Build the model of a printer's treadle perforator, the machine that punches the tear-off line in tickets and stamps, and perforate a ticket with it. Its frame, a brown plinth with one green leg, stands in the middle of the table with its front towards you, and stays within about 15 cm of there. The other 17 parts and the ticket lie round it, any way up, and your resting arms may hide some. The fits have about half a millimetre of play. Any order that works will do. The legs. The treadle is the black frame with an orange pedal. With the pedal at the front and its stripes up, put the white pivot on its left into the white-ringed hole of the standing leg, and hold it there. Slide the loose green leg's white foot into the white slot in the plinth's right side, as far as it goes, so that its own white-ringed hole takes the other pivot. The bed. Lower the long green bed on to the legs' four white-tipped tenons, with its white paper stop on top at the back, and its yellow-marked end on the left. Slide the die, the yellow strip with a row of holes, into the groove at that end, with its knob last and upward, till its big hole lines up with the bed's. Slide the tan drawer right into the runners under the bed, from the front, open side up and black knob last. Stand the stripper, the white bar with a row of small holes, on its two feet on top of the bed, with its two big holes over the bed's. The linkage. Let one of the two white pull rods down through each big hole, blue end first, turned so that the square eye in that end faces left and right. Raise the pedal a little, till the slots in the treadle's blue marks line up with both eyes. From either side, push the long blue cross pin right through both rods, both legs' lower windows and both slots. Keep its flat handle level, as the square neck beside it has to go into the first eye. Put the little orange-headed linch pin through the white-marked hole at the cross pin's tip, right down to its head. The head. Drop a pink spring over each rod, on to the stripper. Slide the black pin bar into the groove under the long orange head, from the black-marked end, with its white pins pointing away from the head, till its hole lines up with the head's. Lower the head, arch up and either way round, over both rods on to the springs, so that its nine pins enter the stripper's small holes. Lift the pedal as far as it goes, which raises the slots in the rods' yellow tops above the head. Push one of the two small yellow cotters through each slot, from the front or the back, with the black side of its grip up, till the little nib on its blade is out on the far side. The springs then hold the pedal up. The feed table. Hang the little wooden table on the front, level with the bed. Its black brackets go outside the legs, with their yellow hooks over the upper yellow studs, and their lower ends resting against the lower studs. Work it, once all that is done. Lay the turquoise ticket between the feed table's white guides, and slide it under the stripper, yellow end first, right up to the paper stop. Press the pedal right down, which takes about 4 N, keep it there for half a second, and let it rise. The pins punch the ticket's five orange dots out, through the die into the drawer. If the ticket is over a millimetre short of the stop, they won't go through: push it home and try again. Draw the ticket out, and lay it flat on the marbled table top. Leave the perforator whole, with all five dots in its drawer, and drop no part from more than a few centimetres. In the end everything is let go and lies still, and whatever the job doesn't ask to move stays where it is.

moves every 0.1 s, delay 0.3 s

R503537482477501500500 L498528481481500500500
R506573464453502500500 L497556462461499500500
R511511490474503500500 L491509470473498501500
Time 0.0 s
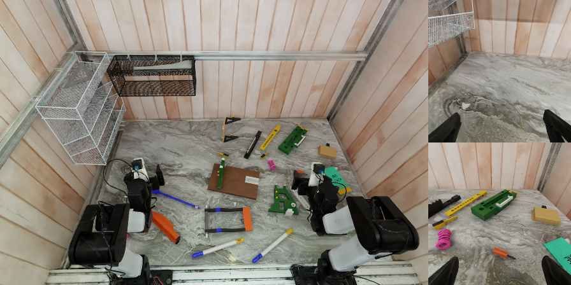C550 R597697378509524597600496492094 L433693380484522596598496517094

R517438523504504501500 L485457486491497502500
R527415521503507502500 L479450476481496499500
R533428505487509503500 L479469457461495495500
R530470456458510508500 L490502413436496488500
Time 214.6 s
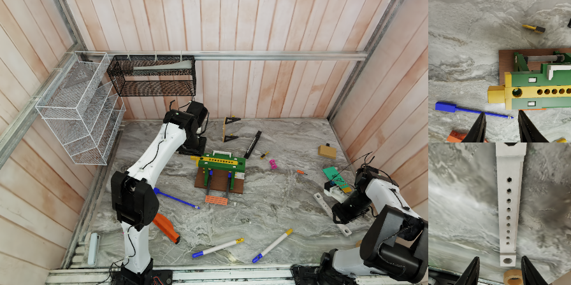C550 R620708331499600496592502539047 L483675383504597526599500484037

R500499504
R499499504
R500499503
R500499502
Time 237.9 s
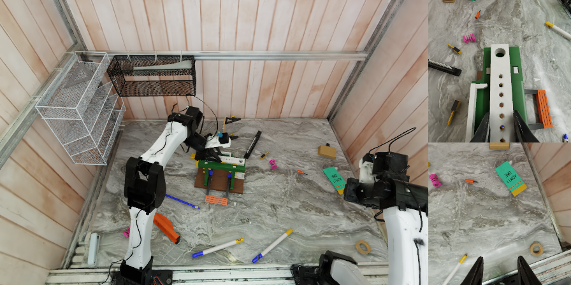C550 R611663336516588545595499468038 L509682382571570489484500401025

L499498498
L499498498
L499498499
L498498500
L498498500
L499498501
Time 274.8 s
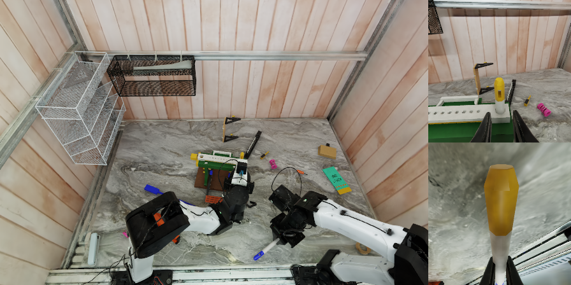C550 R557709312479597485556499417013 L527673371519503598598500481024

L496498507498508508500
L495499507497508508500
L494499507497508508500
L494499506497509507500
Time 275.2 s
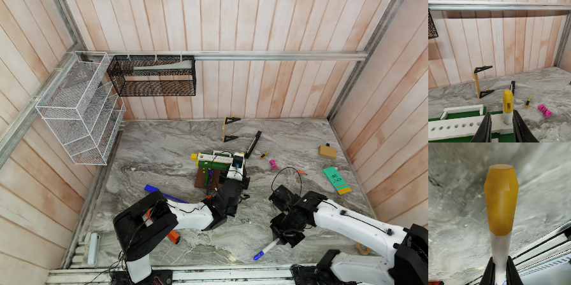C550 R556709312479597485556499417013 L525669374525505597597502475024

L494499505497509507500
L495500505497509507500
R497491504505489503490 L495500504497509508500
R494482507509479505490 L494499503497509507500
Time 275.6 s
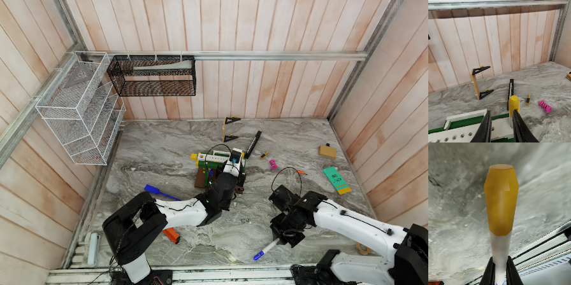C550 R556709312479597485556499417013 L523668376532509594594507468024

R485470518518470510490 L494498503497509507500
R480464525523465512490 L494497503497510506500
R472461536531463514490 L494497502497510506504
R465460544537462515490 L494497502498510506500
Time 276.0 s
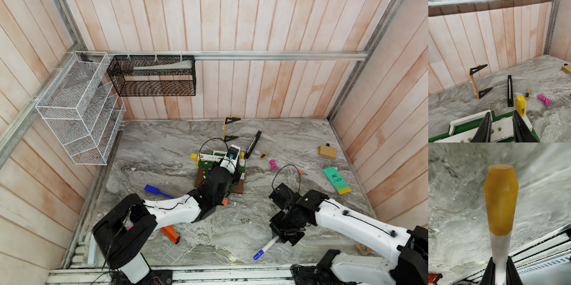C550 R555705314476596488564506423012 L521667377538515591591510460024

R461459549542463515490 L498500497496513506500
R458456552545463515490 L502503493494516507500
R459452551548465513490 L505515481486523509500
R459448551550466512490 L507525470480529510500
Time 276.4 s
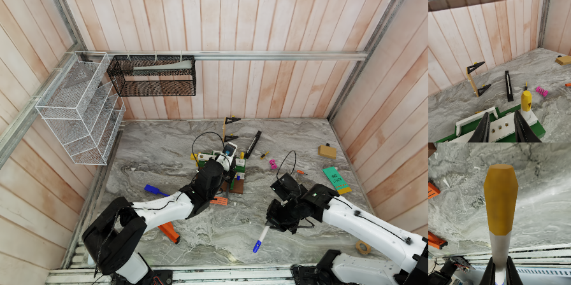C550 R547693323464593505582534454012 L519668378545521587586513451028

R462445548552468510490 L502521455474537508500
R463441546553469509490 L497514443470543506500
R467440542552472506490 L487485436470544497506
R470438538551474505490 L481460431470543489506
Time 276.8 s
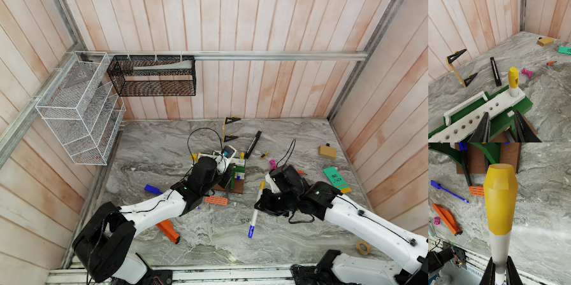C550 R537683335449582524585553499012 L518674372559538571573510433028

R475442532545479504490 L480431442477537483506
R479446527540484503490 L481413454483532479500
R483448523534489505490 L492413479494524481500
R484447522530493507490 L499421498501519484500
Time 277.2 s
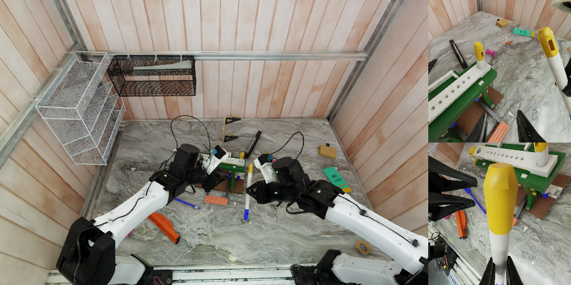C550 R529671344437567539577547543013 L512668358579551533546487412034

R486450519527494508490 L515446507499516489500
R487451517525495507490 L525468512493516493500
R490460513520496506490 L528489510489514496505
R492467511516498506490 L527498506488512497505
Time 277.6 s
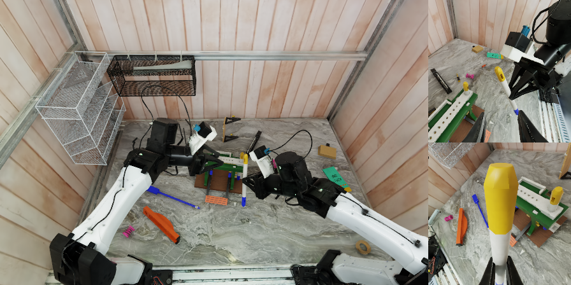C550 R526662349432556547571534562013 L508638354593535515523479405036

R493474509512499506490 L518501499491509498500
R494477508510499506490 L509499498494506498500
R494477508510499506490 L503498499496504498500
R495478508510500506490 L503498500497503498500
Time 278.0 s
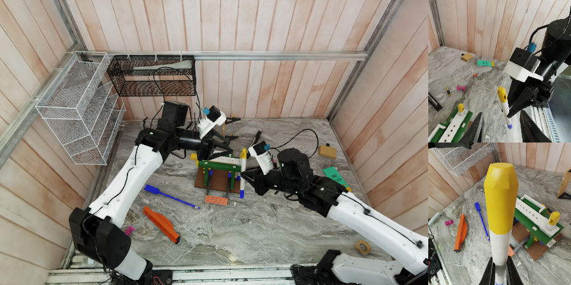C550 R525657351430550550568528568013 L516633359595532503512472405041

R496479508508500506490 L503499501498502498500
R497483506507500505490 L502500502498502498500
R498487504505500503490 L502500502
R499491503503500502490 L502500503
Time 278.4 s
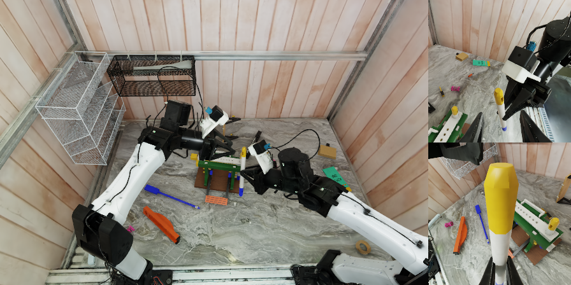C550 R524655351428547551567526570013 L517633358595531500510470405041

R500495501 L501499502
R500497500 L500498501
R501500500 L500498501
L500498501
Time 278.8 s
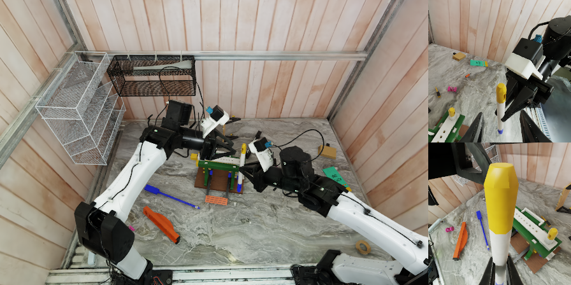C550 R523651353427542553566524571013 L518633358595530497508467406041

hold
hold
hold
hold
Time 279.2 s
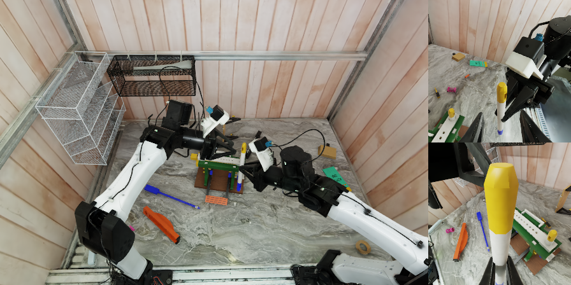C550 R523651353427542554566524571013 L518633358595530497507467406041

L507500502502499500500
L513501504503498500500
L515502505503497500500
L515506505502496501500
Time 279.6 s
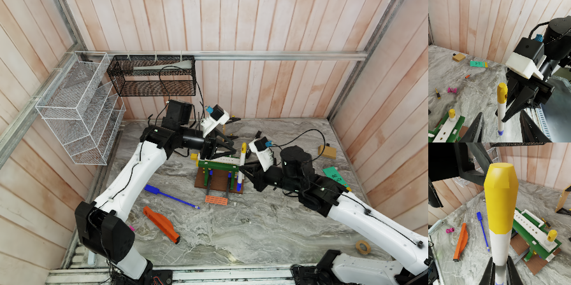C550 R523651353427542554566524571013 L518633358596529497507468406041

L512510506501496502500
L510514506499496503500
L509515505499497503500
L508517504498497504500
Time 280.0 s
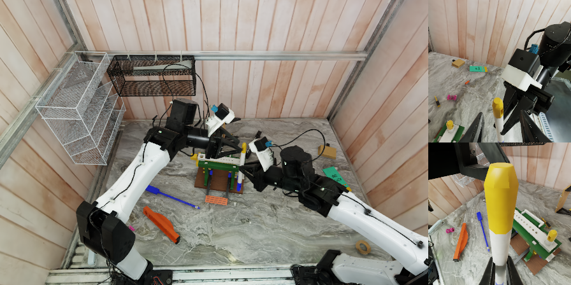C550 R523651353427542554566524571013 L522630358596527497506471404041

L508519503497498504500
L507520503497498504500
L505519504497498504500
L503517504497497504500
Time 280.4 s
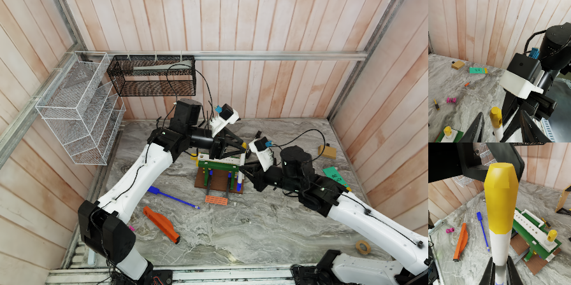C550 R523651353427542554566524571013 L525630357596527497505472404041

L501516505498497504500
L501515504498497503500
L501514504498497503500
L501515504498497503500
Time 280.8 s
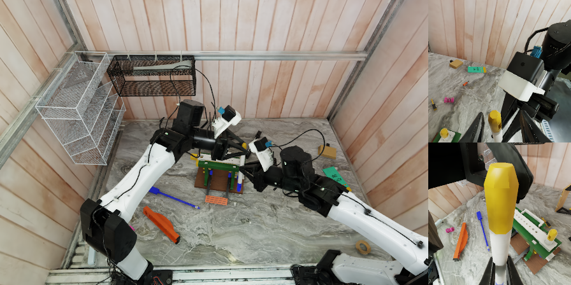C550 R523651353427542553566524571013 L526631357596527496505471404041

L501511504499497503500
L500507503
L500503502
hold
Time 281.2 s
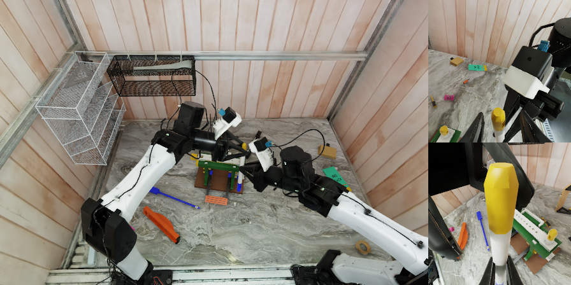C550 R523651353427542553566524571013 L526634357596529497507470405041

hold
hold
L500499499500501500475
L500499499500501500475
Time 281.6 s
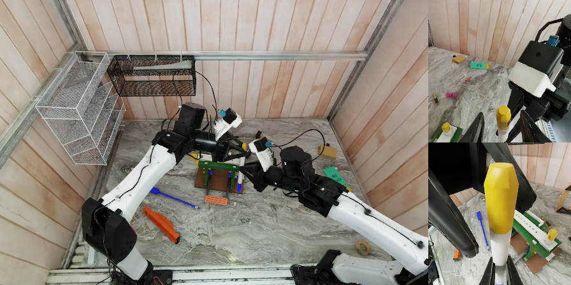C550 R523651353427542553566524571013 L526635358595530499509470405041

L500499499500501500486
hold
hold
hold
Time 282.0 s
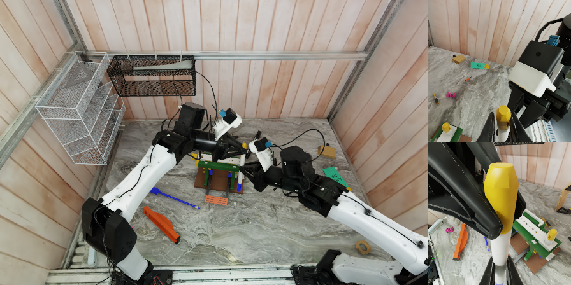C550 R523651353427542553566524571013 L526635358595530499509470405016

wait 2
L500498500500500500485
L500498500500500499485
L500499500500500500488
L500499501500500500488
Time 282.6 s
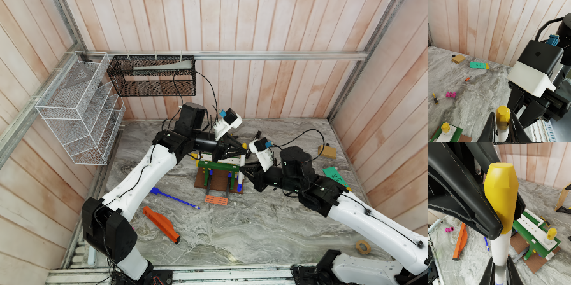C550 R523651353427543554566524571013 L526636358595531498508470405014

L500499500500500500488
hold
hold
hold
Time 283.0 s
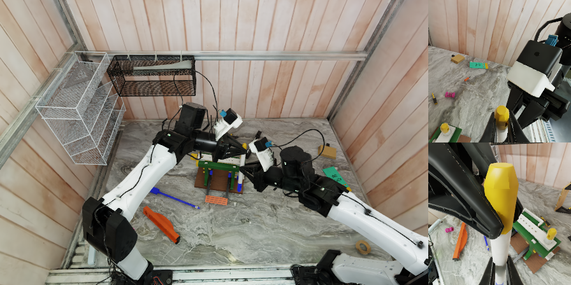C550 R523651353427543554566524571013 L527636358595531498508470405013

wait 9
R499499500500500501515
R499499500500500501515
R499499500500500501513
hold
R501503500
R502503500
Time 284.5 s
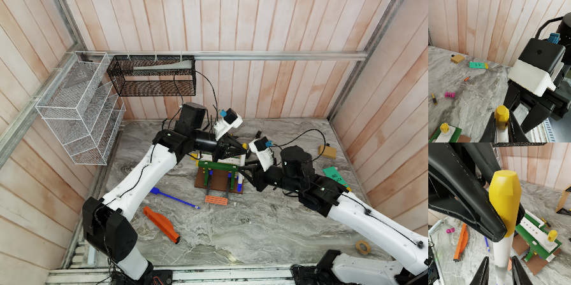C550 R523650353426541553566525571026 L527635358595531498508469405013

R502503500
R502503500
R507500495
R512498492
R515497491
R513502493498501498500
R510507494497500497500
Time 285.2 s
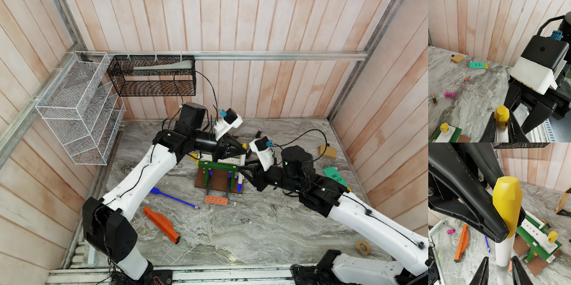C550 R523649352426540554565525572026 L527635358595531498508469405013

R508509494496500496500
R509508493497500496500
R509506493497500497500
R509505494498500497500
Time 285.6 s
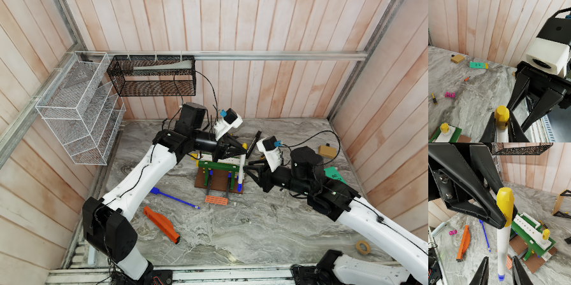C550 R527646350426538555566524571026 L527635358595531498508469405013

R509505494498500497500
R506507496497499497500
R504507497497499497500
R502508498498499497500
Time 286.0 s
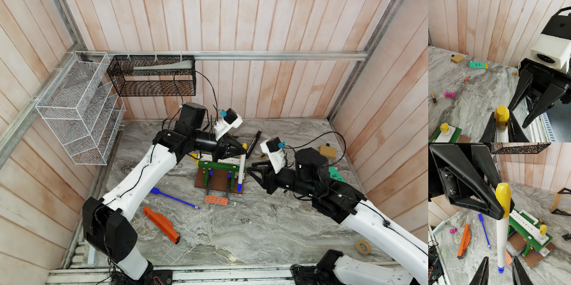C550 R529645348426539555566525571026 L527635358595531498508469405013

R501507498498499497500
R501506499
R501506499
R500504499
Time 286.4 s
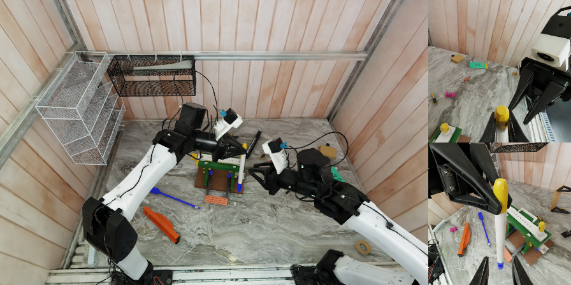C550 R530645348427540555567525570026 L527635358595531498508469405013

R500503500
hold
hold
hold
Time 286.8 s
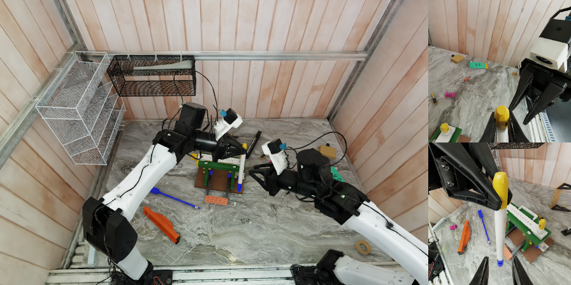C550 R530646347427542554566525570026 L527635358595531498508469405013

hold
hold
hold
hold
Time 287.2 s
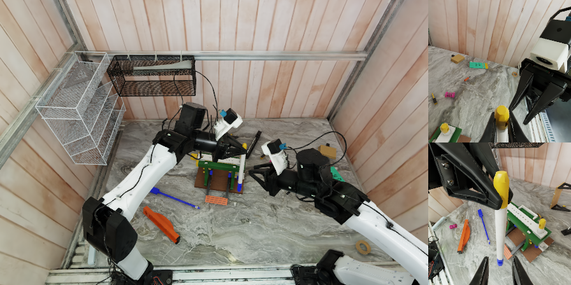C550 R530647347427542554566524571026 L527635358595531498508469405013

hold
L494496500501498500490
L487493500501496500490
R499496502502500502500 L484490499501495500490
R498492503503500503500 L480488497501495501490
R496486501510498507500 L480489495500495501490
R494480498517496511500 L481492495499495502490
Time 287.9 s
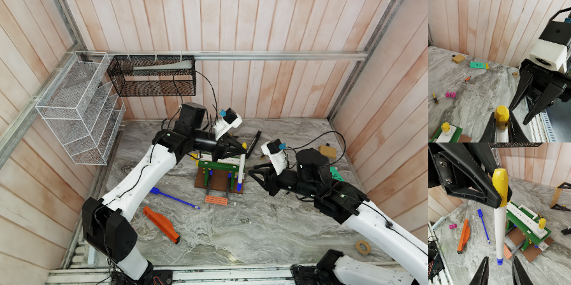C550 R530647347427543554566524571026 L526635358595531499509470405013

R494499495513496508500 L483494496499495502490
R495519492507496503500 L485495497499496502490
R495533493501496498500 L486495497499496501490
R496526494500496498500 L489497497500497501490
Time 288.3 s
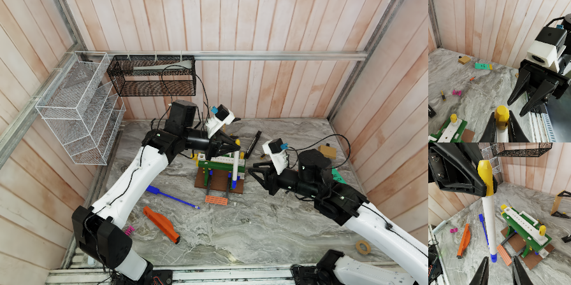C550 R530645348425535556564523573026 L521631358595531504514471405013

R494523496500496499500 L488495498500496501490
R491521498501496500500 L486494498500496501490
R489523500501497500500 L483494499500494501490
R488523502 L482493500500494501490
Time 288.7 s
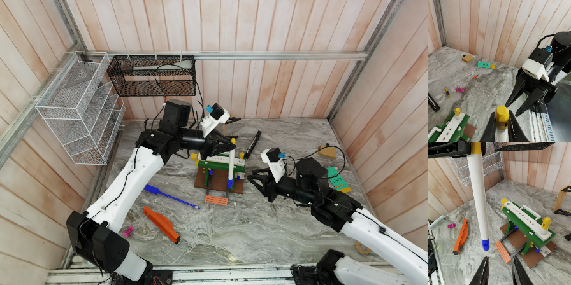C550 R530653346424536554563521575026 L517629358595531508517471406013

R488517502501497501500 L482492500501494501490
R488514504502498502500 L483494500500494501490
R488513504502498502500 L484495502500493502490
R487514504501498502500 L484494503500493501490
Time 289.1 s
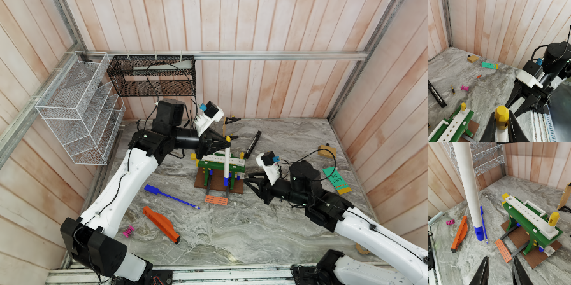C550 R527659347423537552562521576026 L513627358594532513522473406013

R486514504501498502500 L484494503501493501490
R486513504501497502500 L484493504501493501490
R486513503501498502500 L484494505501493501490
R486512503 L485494506501493501490
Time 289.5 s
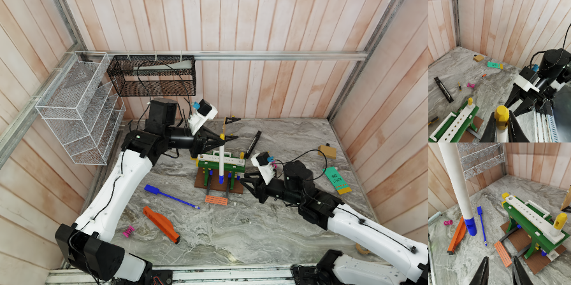C550 R524663350423537551561521576026 L509626360593533519528474408013

R485512504 L485495507501493501490
R486512505501498502500 L486494507501493500490
R486512506 L486494507502493500490
R486509506 L486494507502493500490
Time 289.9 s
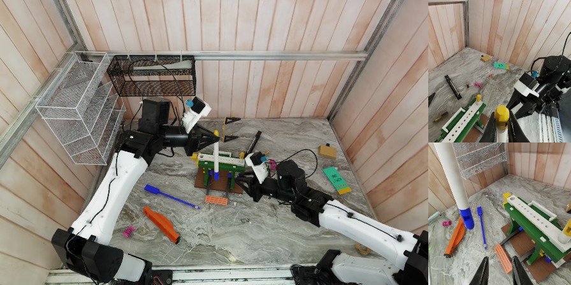C550 R520666352422537550559521578026 L505625362591533525534475409013

R484506506501499503500 L487494509503493500490
R483504506502499503500 L487495510504493500490
R482501507502499503500 L488495512504493500490
R482497509503499504500 L488496513505493500490
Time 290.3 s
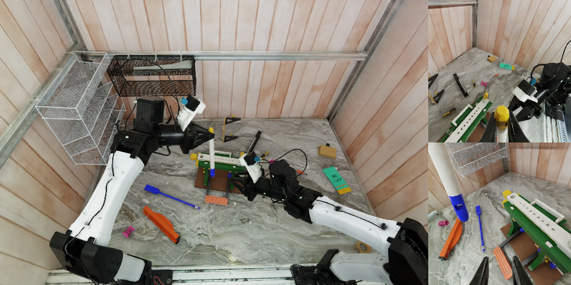C550 R517671355422538549559522578026 L501624364589533531539476411013

R482495510504500505500 L488497514505493500490
R482497510504500505500 L488498515505493500490
R481498509503500504500 L488496519508493500490
R481497509503500504500 L489494522511493500490
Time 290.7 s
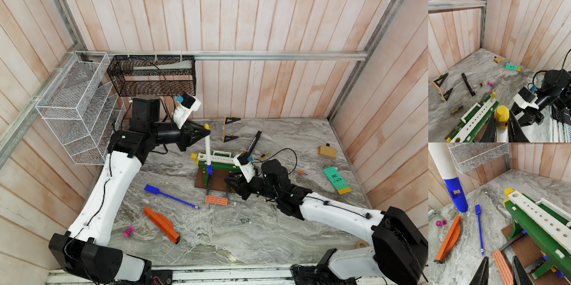C550 R512674357421538548558522579026 L498624368587533537545479413013

R481496510503500505500 L488495529514492500490
R482497509504500505500 L488497535516491500490
R482498509503501504500 L488512536513491502490
R482497508503501504500 L490523533508492504490
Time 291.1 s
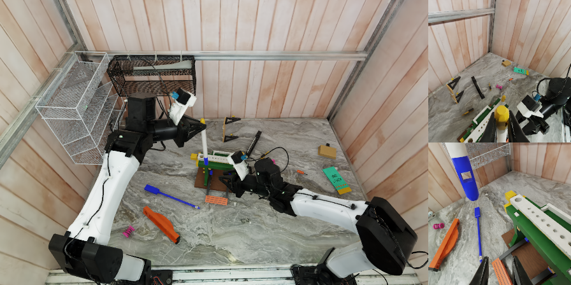C550 R507676360420537547557521580026 L495622372584530544550485415013

R486495506503501504500 L493526526504494504490
R486496507503501504500 L497524522504496504490
R485498507503501504500 L499521519506498503490
R483499508503501504500 L500521515506498503490
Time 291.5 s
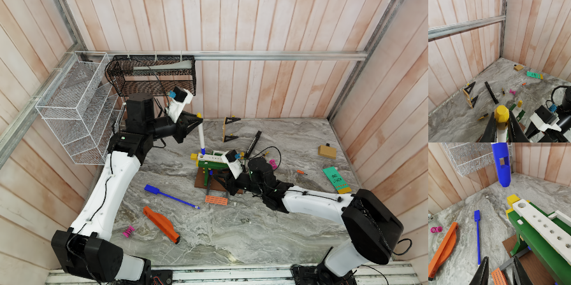C550 R503678363419535547556521580026 L492624380581527553556493418013

R485499506503501504500 L500522512504499502490
R488497505503501504500 L500521510503499502490
R490495504502501504500 L500516508503499502490
R490495503502501503500 L500511507503499501490
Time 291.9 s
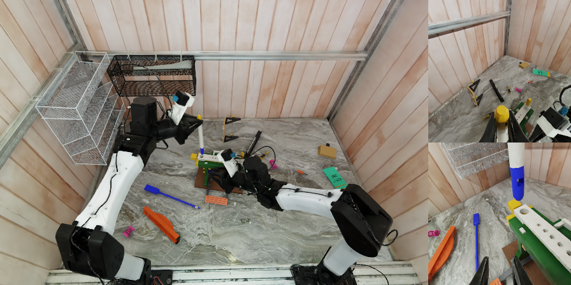C550 R499679366418533547555520581026 L492629383579528555558496419013

R489496503502501503500 L500508506503500501490
R489498503502501503500 L499507506
R489500503502501503500 L500507505
R492499502502501503500 L500508505
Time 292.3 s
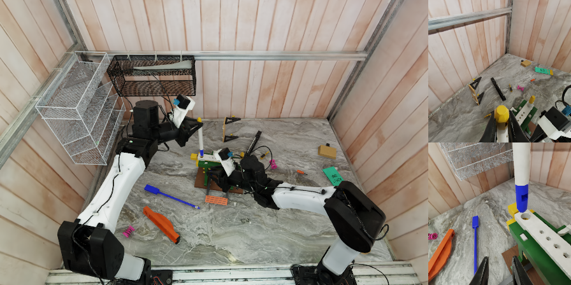C550 R496679367418532548555520581026 L492633384578528556559497419013

R494497501502501503500 L500508505
R495495500502501503500 L500507504
R496495500 L500505503
R496496499 L500502501
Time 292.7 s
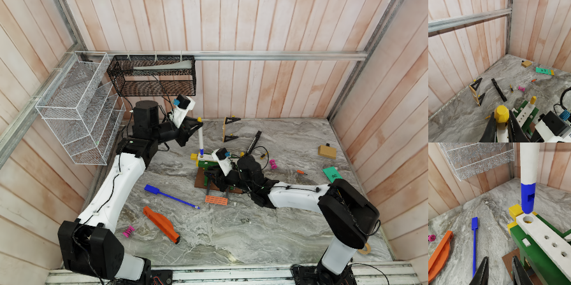C550 R494680368418531548555520581026 L492633385578527556558499419013

R496497499
R497498499
hold
hold
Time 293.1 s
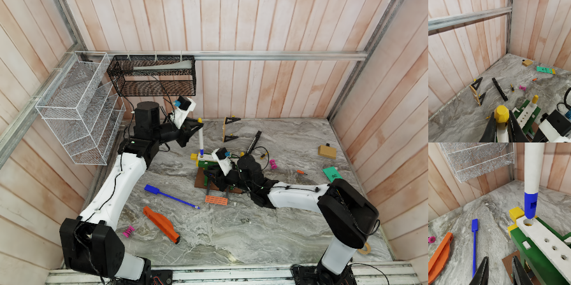C550 R494679368417529548554519582026 L492634385578527556558500419013

hold
hold
R500502499
R500502499
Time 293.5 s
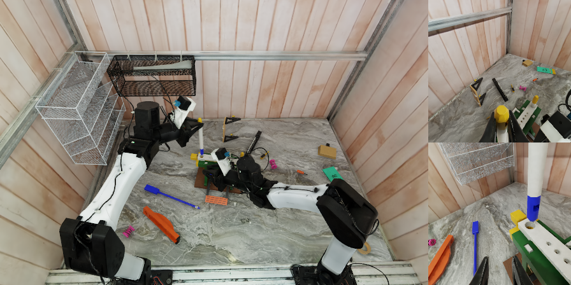C550 R493679368417528549555519581026 L492634385578527556558500419013

R500502499
R501502499
R500502499
R500502499
R500502499 L498503501
R501502500 L496505502499499500490
L497505502
R501502500 L498504501
L499504501
L499502501
hold
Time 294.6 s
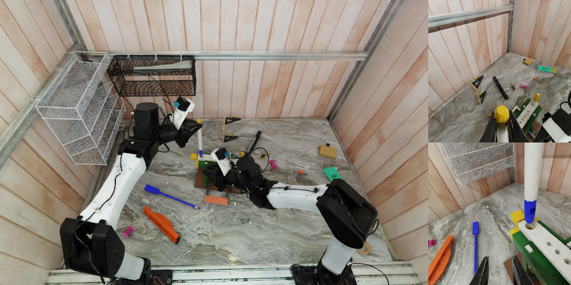C550 R493678368417528549555519581026 L491636386578528556559499419013

L500496501
L501497500
L501497500
L501498500
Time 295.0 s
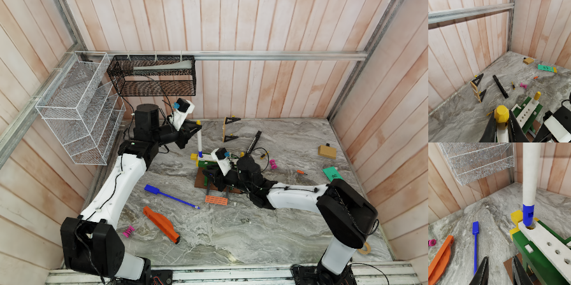C550 R493678368417528549555519581026 L491637386577529556559498419013

hold
hold
hold
hold
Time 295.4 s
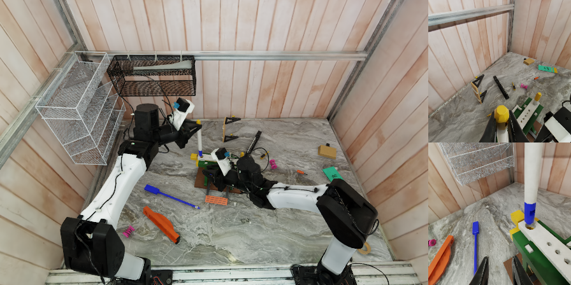C550 R493678368417528549555519581026 L491637386577528557559499419013

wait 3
L502500499
L503500498
L503500498
L502499498
L502498499
L502498499
L502498499
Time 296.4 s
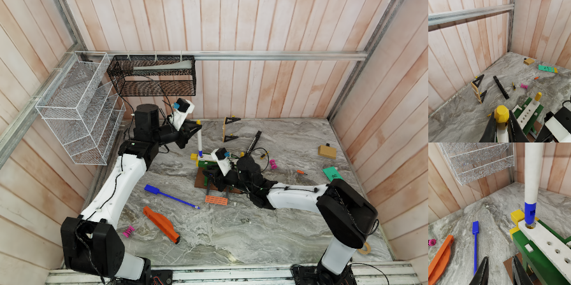C550 R493679368417528549555519581026 L491637386577528557559499419013

L502498499
L501498499
hold
hold
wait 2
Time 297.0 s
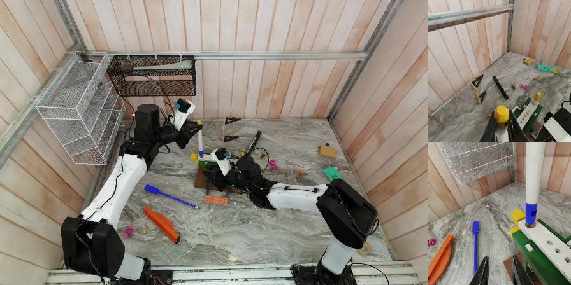C550 R493679368417528549555520581026 L491637386578528556559499419013

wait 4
L500500499500501500490
L501502499
L501504499
L501505499
L501507499
L501507499
L501507499
L500507499
L500504499
hold
